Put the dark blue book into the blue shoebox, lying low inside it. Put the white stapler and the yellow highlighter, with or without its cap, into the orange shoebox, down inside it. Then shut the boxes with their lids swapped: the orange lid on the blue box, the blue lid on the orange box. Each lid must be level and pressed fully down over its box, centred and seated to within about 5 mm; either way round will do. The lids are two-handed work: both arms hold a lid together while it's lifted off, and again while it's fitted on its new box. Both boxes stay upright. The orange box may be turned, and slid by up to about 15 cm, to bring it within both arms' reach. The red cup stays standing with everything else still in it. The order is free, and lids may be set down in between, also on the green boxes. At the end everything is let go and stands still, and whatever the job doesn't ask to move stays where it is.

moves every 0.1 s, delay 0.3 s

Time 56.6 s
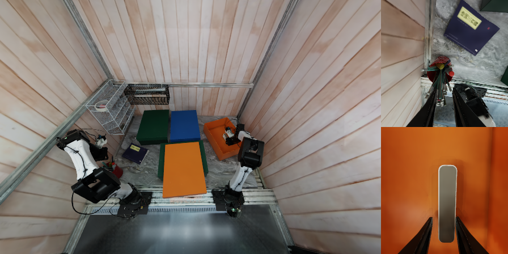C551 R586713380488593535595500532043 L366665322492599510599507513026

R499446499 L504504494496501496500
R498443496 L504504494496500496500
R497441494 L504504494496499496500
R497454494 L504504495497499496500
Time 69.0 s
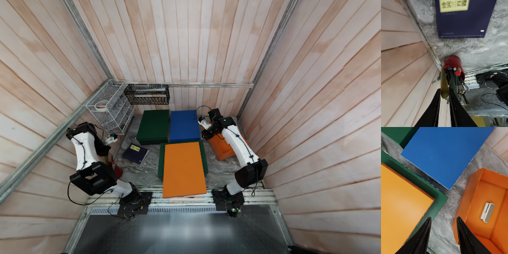C551 R527658362470589536577500563048 L365664330482598502590517459014

L502486501504498504500
L502487501504498504500
L502487500504498503500
L502487500504499503500
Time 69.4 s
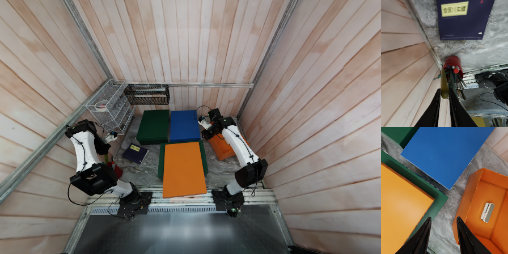C551 R527658362470589536577500563048 L366661331481598503590519460014

L501489500504499503500
L501493500
L501498500
hold
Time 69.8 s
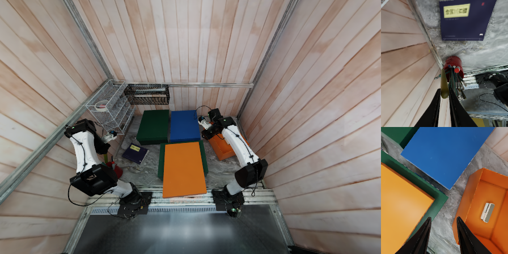C551 R527658362470589536577500563048 L366658331478597506589522461014

hold
hold
hold
hold
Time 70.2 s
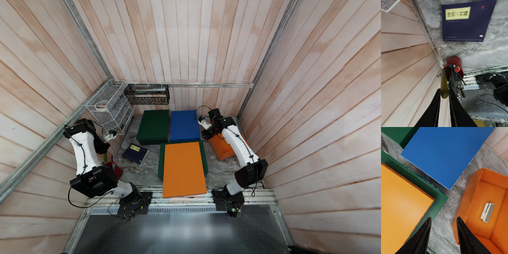C551 R527658362470589536577500563048 L367657331478597507590523462014

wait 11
L503498504500503501500
L505495508501505502500
L511488518503511504500
L515481526505516506500
L519476532507520508500
L521476534507522508500
L513484523505516506500
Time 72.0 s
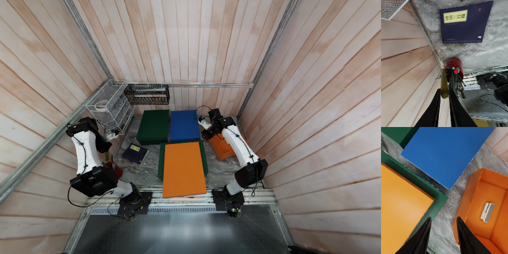C551 R527658362470589536577500563048 L370655335476596511585526455014

L514488521508515506500
L518490520510516506500
L526491522514520507500
L532490521518522507500
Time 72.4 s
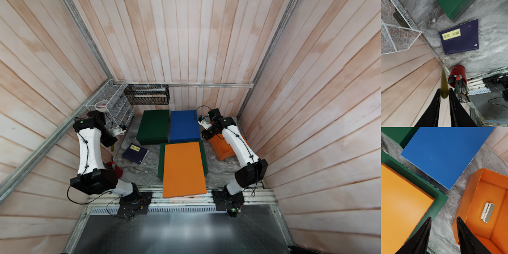C551 R527658362470589536577500563048 L377650343475595520574532442014

L533490521520522506500
L533489523521522505500
R498499499499503501500 L533490527522522505500
R496498498497505502500 L534490528522522504500
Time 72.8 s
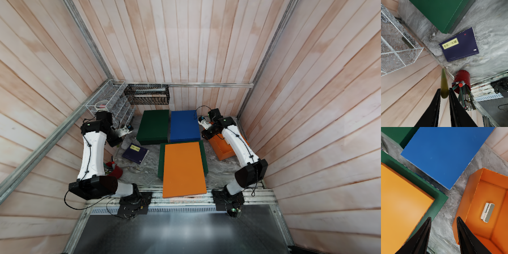C551 R527658362470589536577500563048 L387651347475591534558542430014

R492496497494510504500 L535489528522522504500
R488493496492514506500 L536486529523522504500
R485490494490519508500 L536485529524522504500
R485488492489522510500 L537485528524523504500
